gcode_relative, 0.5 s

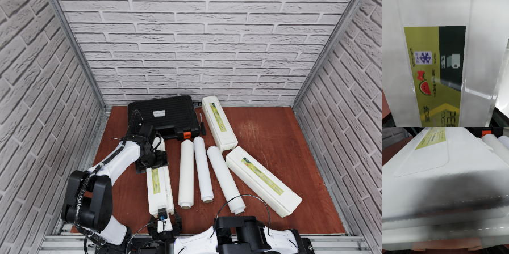R 121 163 25, 92 19 -35, 20 -98 -2, 84. L 298 204 89, 14 -20 -97, 20 -95 22, 88. Camera -111 63 885, 62 -1 -78, 0 -100 1

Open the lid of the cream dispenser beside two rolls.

T1 G91 G1 X1.2 Y0.5 Z0.2 A0.6 B0.4 C-0.3 S69.1
T2 G91 G1 X3.7 Y7.1 Z4.1 A5.1 B0.8 C-0.1 S75.9
